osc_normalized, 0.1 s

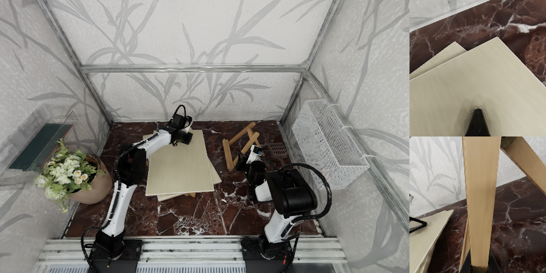R 402 -240 115, 96 19 -20, 9 -90 -43, 13. L 556 47 64, 55 -26 -80, -42 -91 0, 0. Camera -119 -57 880, 64 0 -77, 0 -100 0

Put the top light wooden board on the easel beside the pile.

[0.012, -0.009, 0.030, 0.000, 0.000, 0.000, 0.93, 0.000, 0.000, 0.000, 0.000, 0.000, 0.000, 0.99]
